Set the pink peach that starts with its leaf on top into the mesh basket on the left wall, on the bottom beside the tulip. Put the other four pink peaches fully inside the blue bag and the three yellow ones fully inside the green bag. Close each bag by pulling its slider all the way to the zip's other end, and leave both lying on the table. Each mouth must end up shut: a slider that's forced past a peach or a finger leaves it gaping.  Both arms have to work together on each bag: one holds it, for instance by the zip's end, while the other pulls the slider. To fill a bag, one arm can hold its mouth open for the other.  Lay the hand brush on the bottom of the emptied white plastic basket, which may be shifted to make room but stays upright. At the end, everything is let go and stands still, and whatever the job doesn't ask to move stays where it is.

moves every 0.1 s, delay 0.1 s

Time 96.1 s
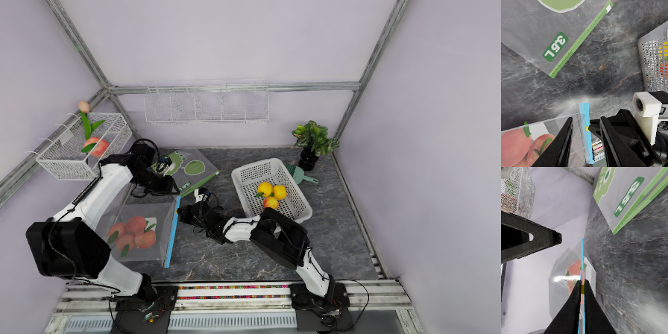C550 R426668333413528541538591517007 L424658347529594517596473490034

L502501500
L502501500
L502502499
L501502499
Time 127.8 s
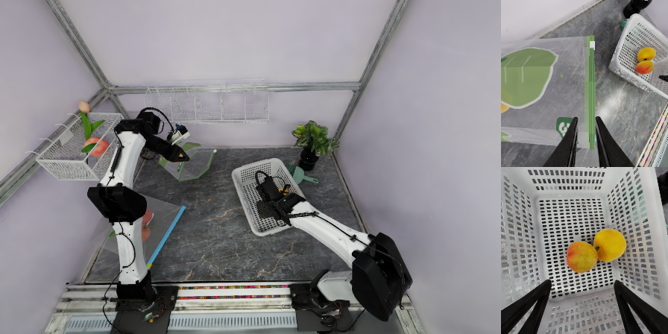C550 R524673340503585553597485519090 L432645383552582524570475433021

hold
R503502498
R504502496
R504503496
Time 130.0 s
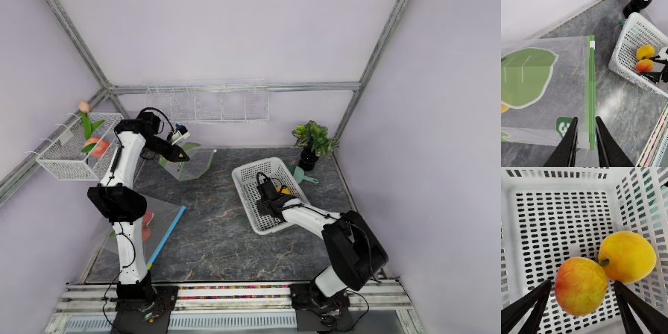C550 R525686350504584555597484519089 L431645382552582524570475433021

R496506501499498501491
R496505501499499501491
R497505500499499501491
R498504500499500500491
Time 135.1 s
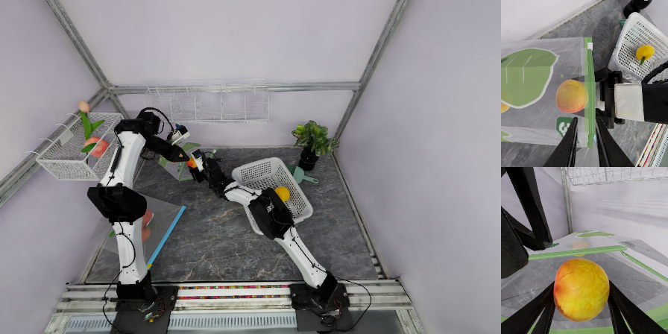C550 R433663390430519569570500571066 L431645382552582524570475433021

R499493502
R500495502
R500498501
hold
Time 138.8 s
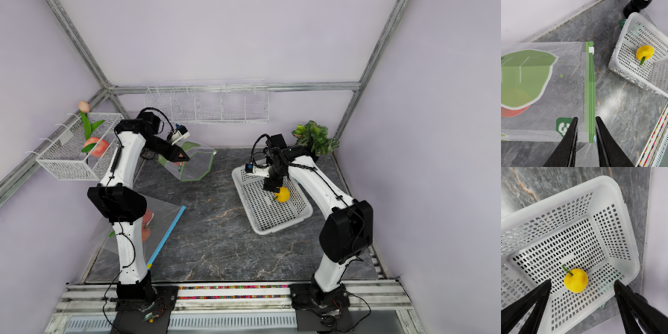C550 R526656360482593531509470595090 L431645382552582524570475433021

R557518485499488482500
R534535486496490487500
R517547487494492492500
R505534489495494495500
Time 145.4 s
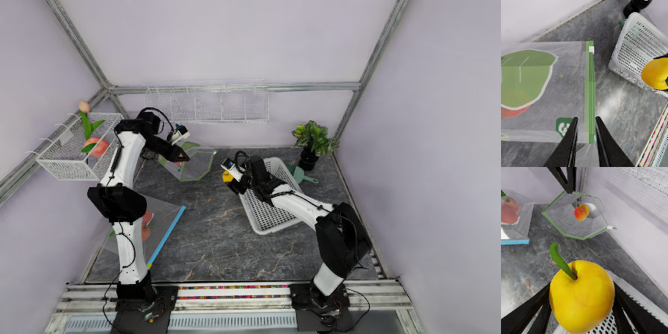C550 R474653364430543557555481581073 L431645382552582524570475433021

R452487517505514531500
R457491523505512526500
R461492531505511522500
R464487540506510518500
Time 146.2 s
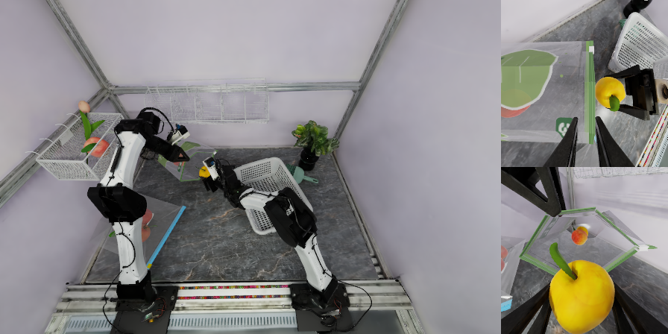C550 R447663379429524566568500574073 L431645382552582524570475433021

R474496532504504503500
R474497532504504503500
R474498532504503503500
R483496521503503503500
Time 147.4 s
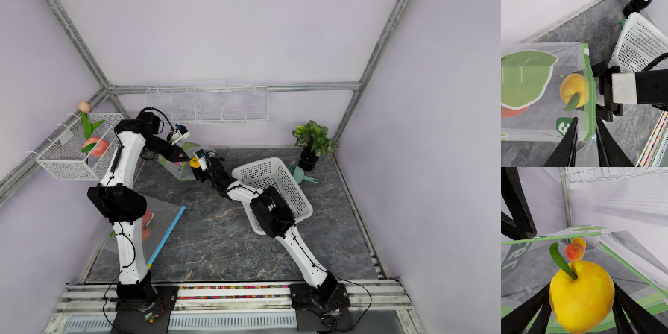C550 R436664392430519569570499572073 L431645382552582524570475433021

R500496501
R500497501
R500497501
R500497500
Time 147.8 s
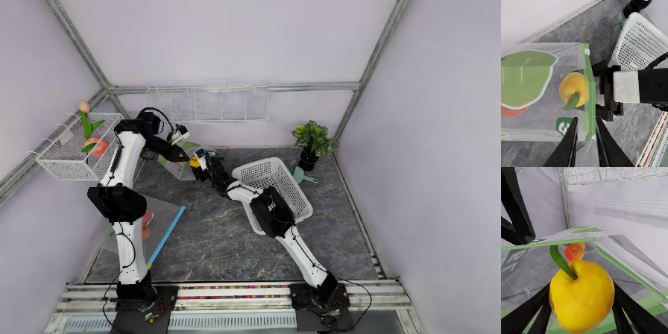C550 R436663392430518569570499571073 L431645382552582524570475433021

R500498500
hold
hold
hold
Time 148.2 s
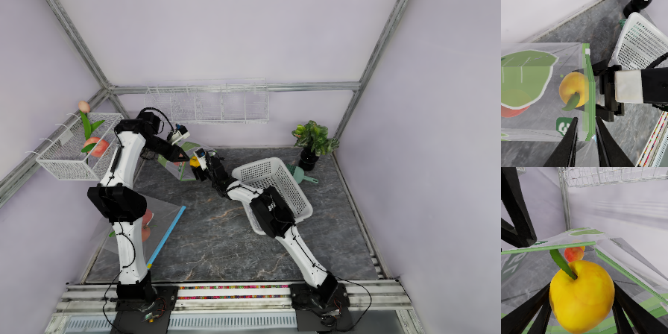C550 R436663392430517569570500571073 L431645382552582524570475433021

hold
R500500500500500499518
R500500500500500499518
R500500500500500499511
hold
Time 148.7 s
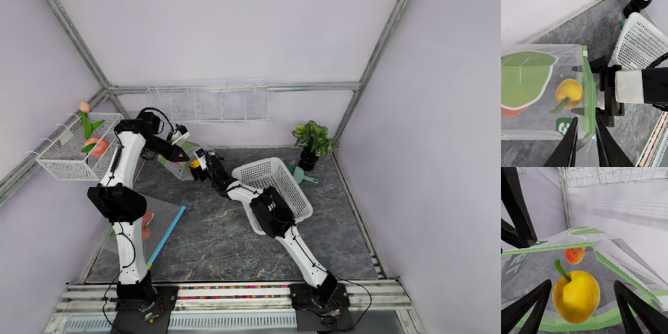C550 R436663392430517569570500571090 L431645382552582524570475433021

hold
hold
hold
hold
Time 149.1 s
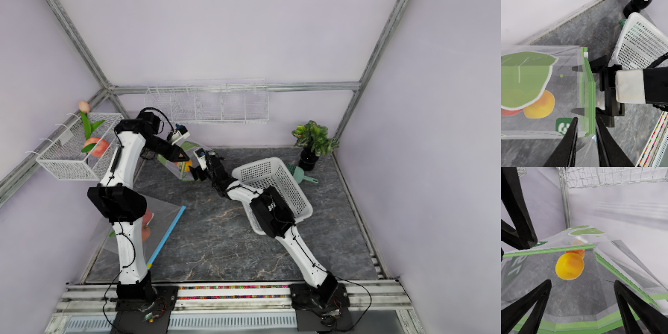C550 R436662392430517569570500571090 L431645382552582524570475433021

R512494488501500500500
R523486477502500501500
R534480468502501502500
R537460468504502505500
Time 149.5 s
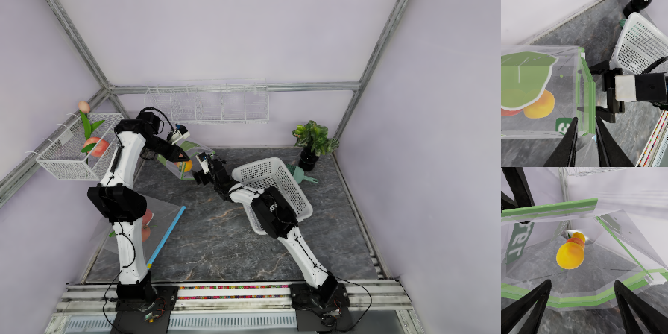C550 R441669386431524568570500571090 L431645382552582524570475433021

R534451480501508514495
R532454489495513521495
R529469501484519531491
R527485507475522538491
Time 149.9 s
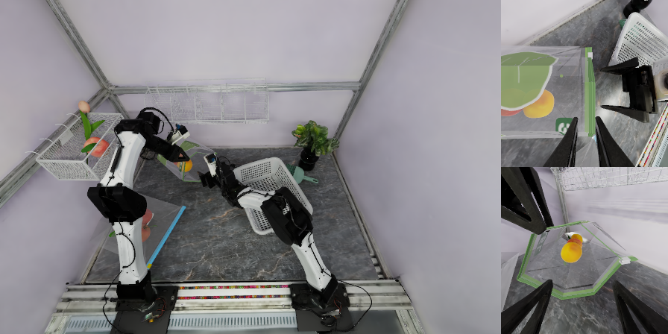C550 R450659381435518574576512564083 L431645382552582524570475433021

R526491511469525543491
R527492512467526546491
R527492512465527547491
R527494512464528547491
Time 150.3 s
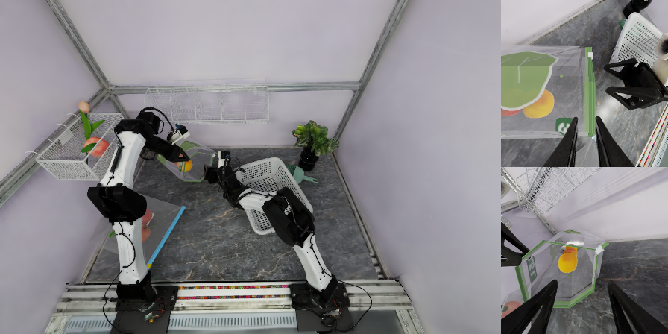C550 R456659385447520583574558534069 L431645382552582524570475433021

R525483513466527550491
R522470515469526553491
R517469511480519540491
R513473506488513526491
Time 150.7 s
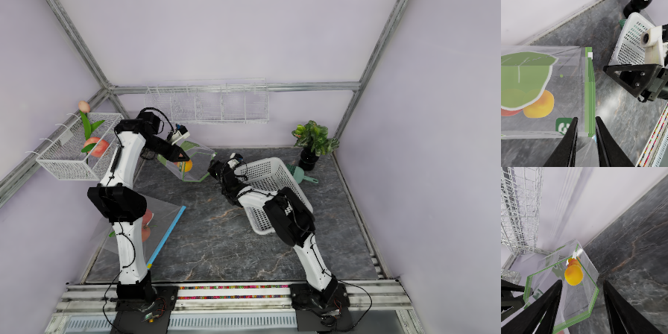C550 R460658389457526587544590495056 L431645382552582524570475433021

R512481503494508514491
R509486501497505507491
R508484501500503504491
R507483501501502503491
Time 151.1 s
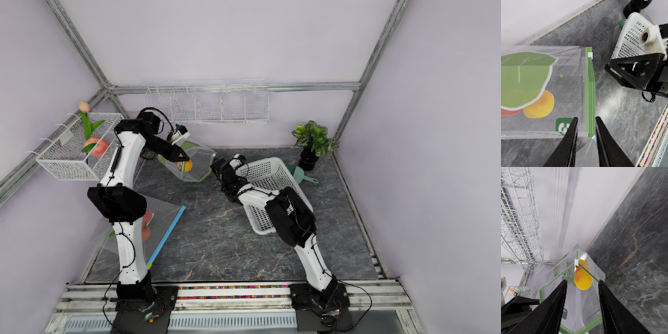C550 R461657390460528587535593487043 L431645382552582524570475433021

R506483501502502503494
R505487501
R503495500
R501502500
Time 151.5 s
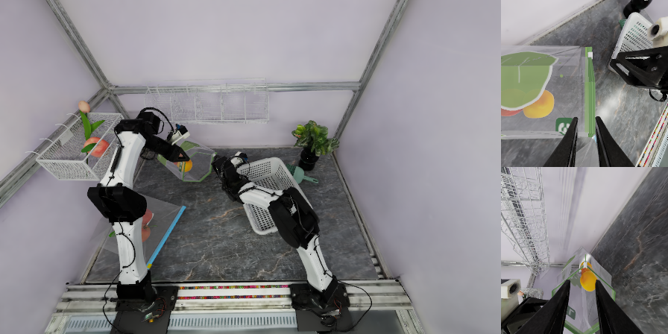C550 R463652390461525589532594488037 L431645382552582524570475433021

R500505500
R500505499
R500505499
R500505499
R500505500
R500504500
R500503500
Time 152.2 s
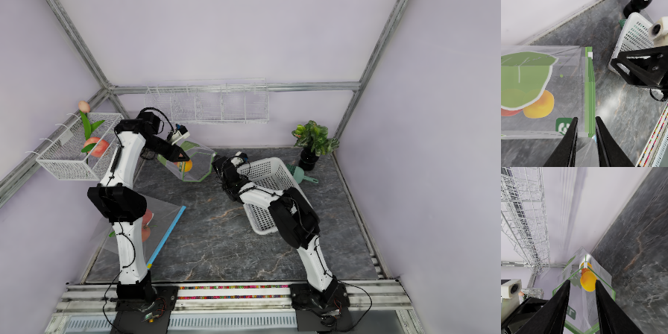C550 R463652390461525589532594488037 L431645382552582524570475433021

R500503500
R500503500
R499502500
R499502500
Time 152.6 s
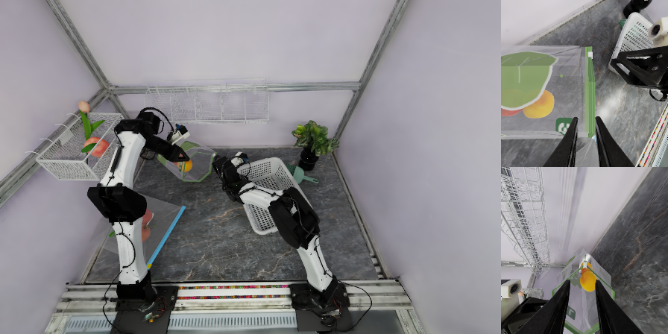C550 R463652390461525589532594488037 L431645382552582524570475433021

R499502500
R499502500
R499502500
R499502500
R499502500
R492509509497499497500
R486517517494498495500
R481518525494498496500
R481521526494498496500
R485521523495498496500
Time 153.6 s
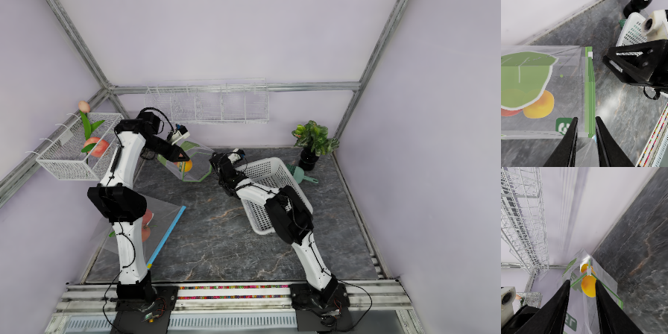C550 R459653397461526588533594487037 L431645382552582524570475433021

R486518520496498497500
R491514512497498498500
R494511506497498498500
R496510501497498498495
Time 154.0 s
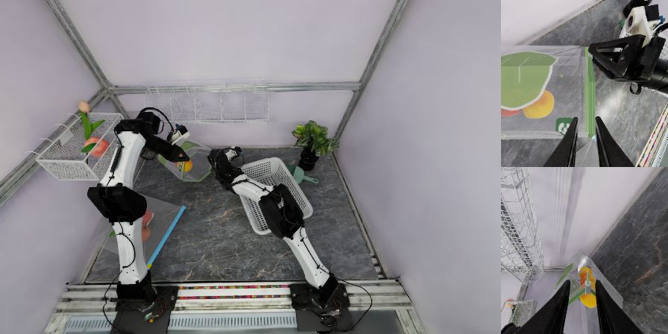C550 R456656402461527588534593486037 L431645382552582524570475433021

R496507501497498499495
R496507501498498499491
R496508501498499499491
R497507500498499499491
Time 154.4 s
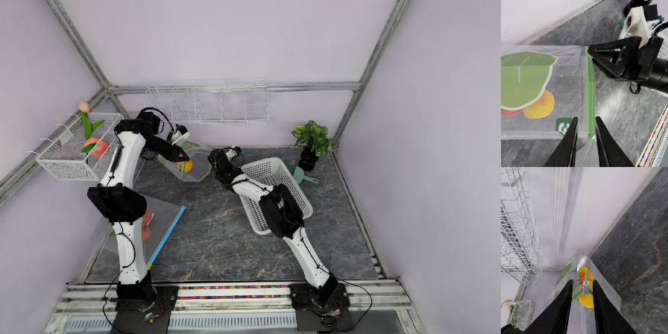C550 R456656403461529587535593485026 L431645382552582524570475433021

R497505499498499500491
R498502499499499500491
R499500499500499500491
R499500500500500501493
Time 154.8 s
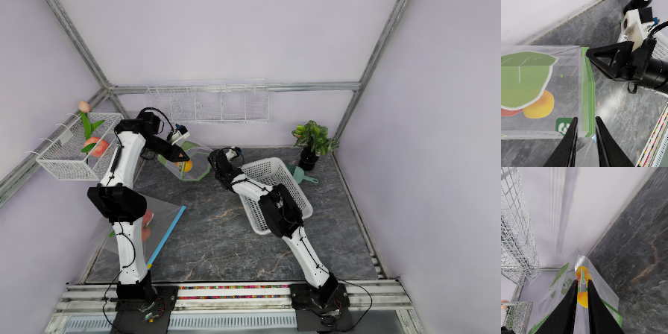C550 R456658402461530587536592484013 L431645382552582524570475433021

R499499500500500501494
R499499500500500501495
R499499499500500500495
R499499499500500500495
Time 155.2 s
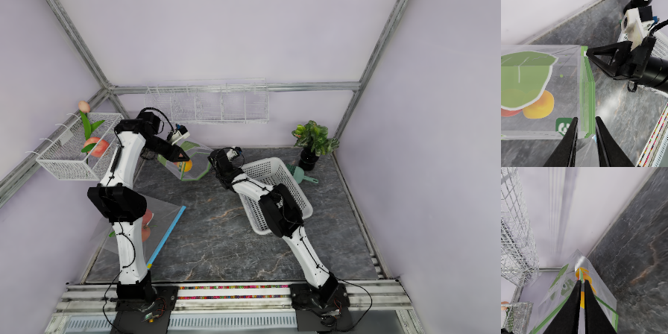C550 R456658403461530587535592484007 L431645382552582524570475433021

R499500499500500500495
R499499499500500500506
hold
hold
hold
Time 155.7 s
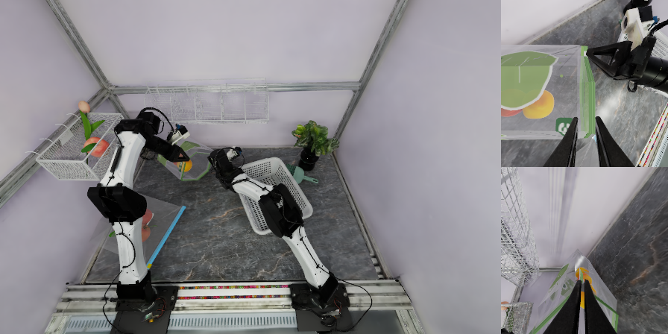C550 R456658403461530587535592484007 L431645382552582524570475433021

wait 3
R502495504499500499500
R505490509497499498500
R505479513
R504471514499500499500
R500468510501501501500
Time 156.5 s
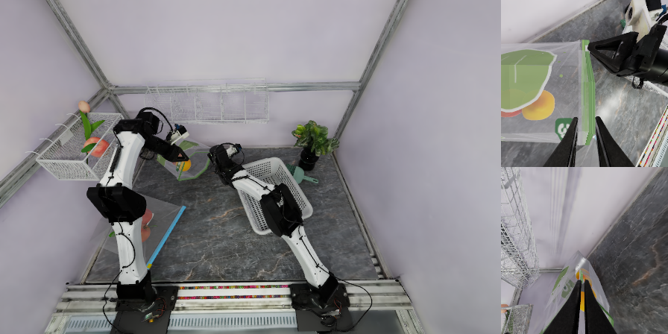C550 R457652406461532586537591482007 L430645383552582524571475434021

R495469505502501501500
R490483496
R487495490
R486502487
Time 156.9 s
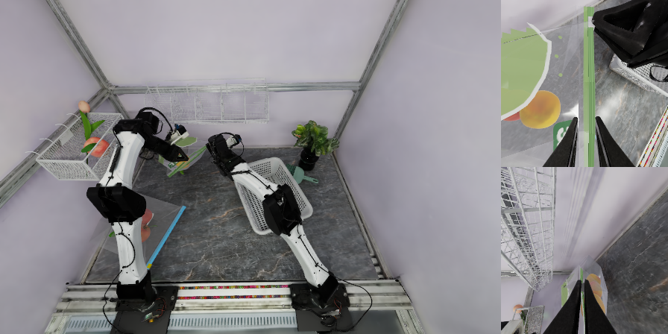C550 R455643408462530587535592484007 L430645383551582524571475434021

R486502487
R487499489
R486497489
R484496488501498502500
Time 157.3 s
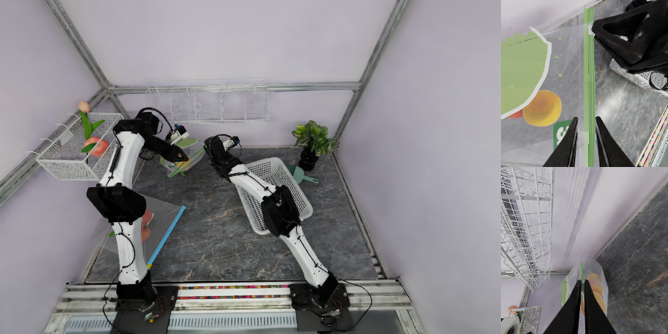C550 R454644406464531588537591482007 L430645382551582524571475434021

R482496487501497502500 L502499501
R481496486501496502500 L502499501
R481496486501496502500 L502499501
R482496487500496502500 L501499501
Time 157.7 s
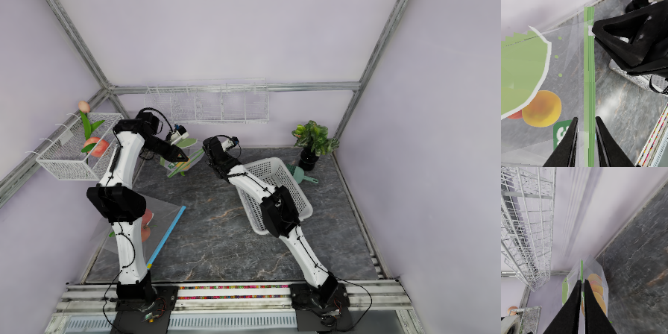C550 R454644405465531588536591482007 L430645382551582524571475434021

R483496488500496502500 L501499502
R483497488500495502500 L502499502
R485499490500496502500 L502499502
R488499492500496502500 L501499502
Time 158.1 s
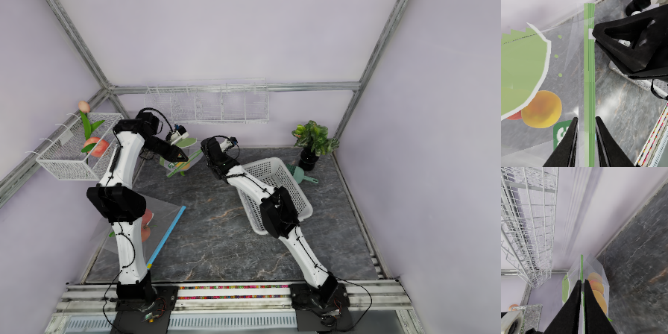C550 R452643404465531588536592483007 L430645382551583524571474434021

R489499493500496502500 L501499502
R490499494500496502500 L501499502
R491499494500497502500 L501499502
R492500496500497501500 L502500501
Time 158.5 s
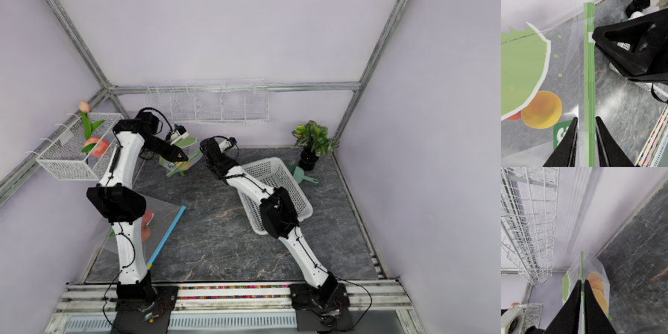C550 R451643403463530588536592483007 L430644382551582524571475434021

R495501497 L502501501
R498501499 L502501501
L502501500
R501502501 L502501500
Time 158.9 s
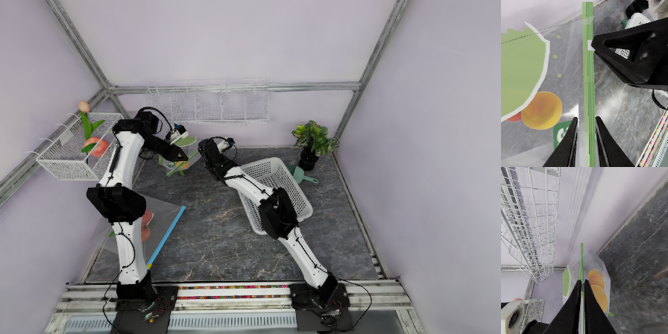C550 R449642402461530587535592484007 L430644383551582525571476434021

R502502502 L502501499
R502502502 L502501499
R503502502 L502501499
R503502502 L502502499
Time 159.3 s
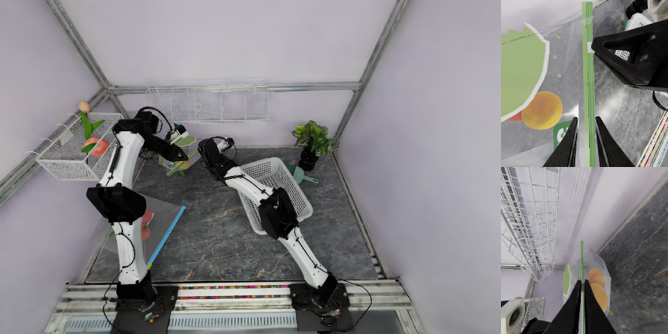C550 R448642401460530587535592484007 L430644383551582525571476434021

R503502502 L502501499
R504502502 L502501498
R504502502 L501501498
R503501502 L501501498
R503501502 L501501498
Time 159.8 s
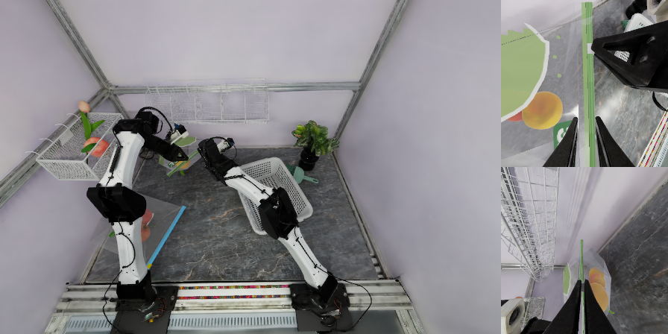C550 R448643401460530587535592484007 L430644383551582525571476434021

R503501502 L501501498
R503501502 L501501498499501500514
R503501502 L501501498499501500514
R503500501 L500501499499499501509
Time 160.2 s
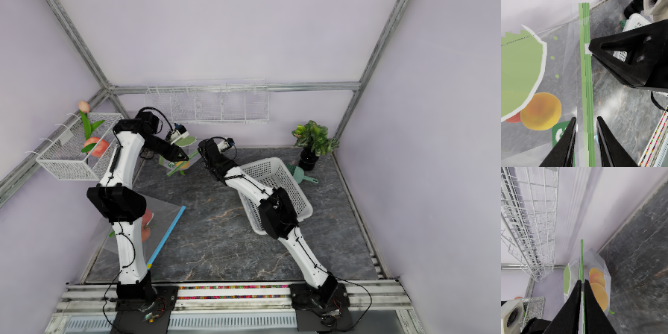C550 R448643402460530587535592484007 L432644382553581524569475432034

R503500501 L495502501499497502500
R503500502 L494502501499497502500
R503499502 L493503501498497502500
R505498503 L489504502498496503500
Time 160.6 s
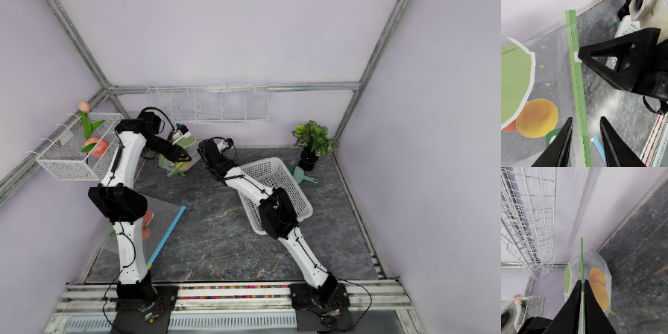C550 R448643401458531586535592484007 L434644382555580523567474431034

R505498503 L489504502499496503500
R503496495507501500500 L485496488497497503500
R502495488514499500500 L480488475496497503500
R502498479517497497500 L474474470499498503500
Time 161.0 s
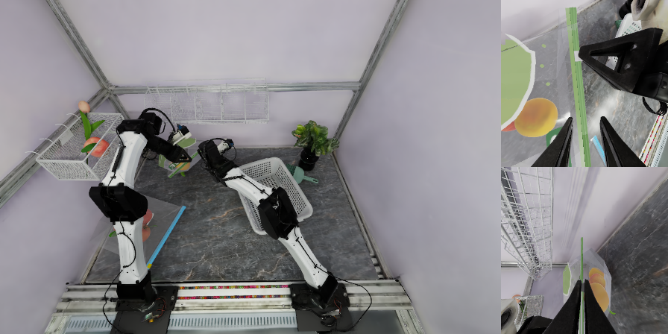C550 R448650400459532586539591485007 L432646381554582520568471433034

R500482474520495498500 L472461468504498503500
R499463474523494500500 L480463477506500503500
R499454474525494501500 L489475483504501502500
R500457475524494501500 L510490502506501502500
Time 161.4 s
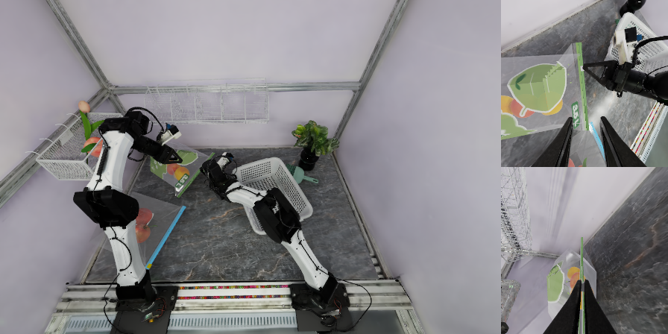C550 R448661390455528585549587497007 L426637375553582523571473434034

R500465475523494499500 L525498517509499502500
R501480474519494496500 L537500523509497501500
R501489473517494493500 L546497524509496501500
R501482481513496496500 L544493522508495500500
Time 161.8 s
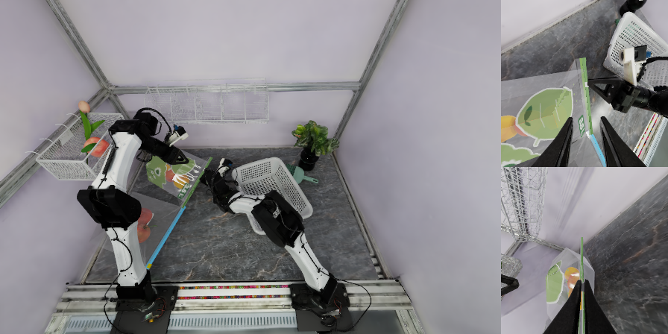C550 R448666381451520585555582513007 L437642379553582524570474433034

R500473490511498499500 L539496520506494499500
R500466498509499502500 L532500523504494499500
R502467500507500504500 L527505528503495500500
R503469500505500504500 L515506524502496501500
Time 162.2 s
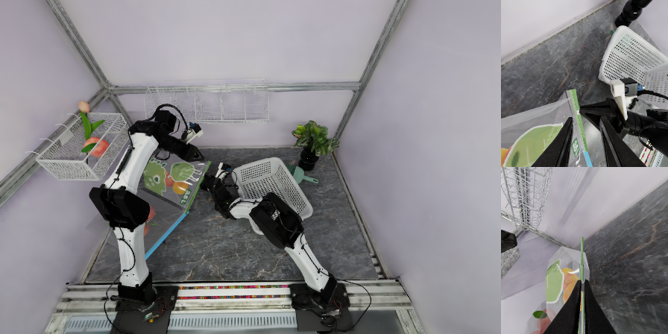C550 R447666379449518584558579518007 L450642384554580528571475434034

R503470500505500504500 L505505516502497501500
R502474500504500504500 L498501505501497502500
R502482501503500503500 L497496503502498502500
R501495501 L497496503502498502500
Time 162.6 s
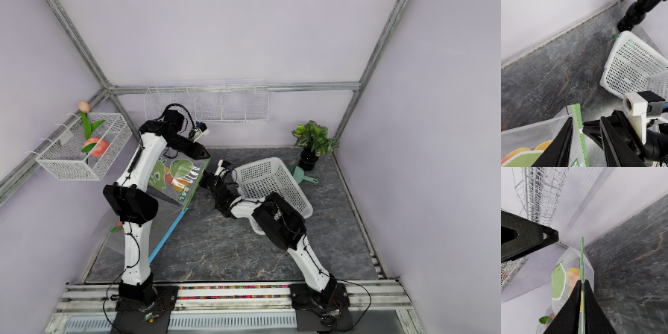C550 R448658379448512585555581522007 L452644387553580528572475435034

R501504501 L496495504502498501500
R500506500 L497495503
R500506500 L498495503
R500506500 L500498501
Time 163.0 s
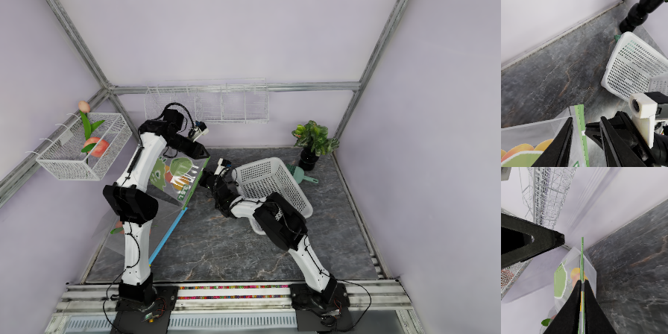C550 R448658379448511585555581523007 L452644387552580529573476436034

R500505500 L500498501
R500505500
R500505500
R500505500
R499504500
R499504500
R499504500
R500504500 L501508508502500500500
R500504500 L502515515503500500500
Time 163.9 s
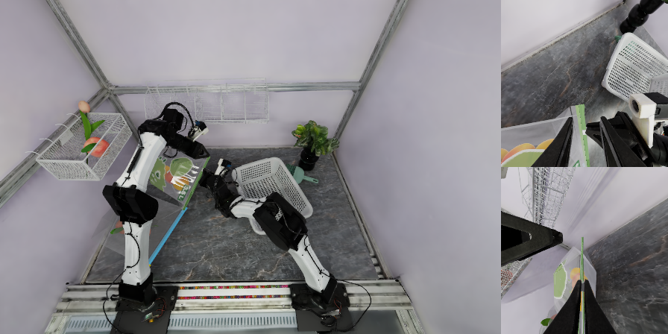C550 R448658378448511585555581522007 L452643388552580531573477436034

R500504500 L503522515
R500504500 L505525513
R500503500 L506528507499500500500
R500503500 L507525503498500500500
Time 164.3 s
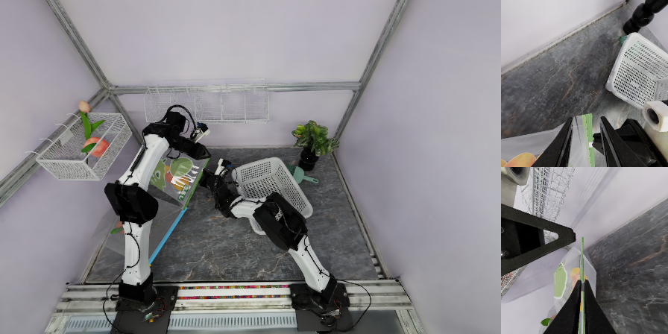C550 R448658378448512585555581522007 L452651391552580531573477436034

R500503500 L506514501
R500503500 L506504501
L504499499501500500495
L504497497501500500495
